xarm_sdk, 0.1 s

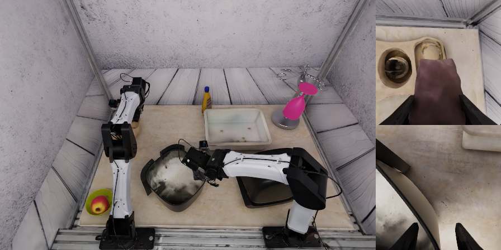R 240 8 103, 48 7 -88, 10 -99 -3, 46. L 547 361 132, 31 42 -86, 95 -12 29, 53. Camera -176 53 880, 65 2 -76, 0 -100 -3
right.set_servo_cartesian([240.2, 7.5, 102.8, -178.1, -28.8, 4.6])
right.set_gripper_position(461)
left.set_servo_cartesian([546.6, 361.2, 131.6, 161.4, -25.6, 91.3])
left.set_gripper_position(524)

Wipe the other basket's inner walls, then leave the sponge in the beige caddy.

right.set_servo_cartesian([240.2, 7.3, 102.8, -178.1, -28.9, 4.6])
right.set_gripper_position(466)
left.set_servo_cartesian([545.1, 366.0, 126.9, 162.4, -27.1, 91.2])
left.set_gripper_position(125)
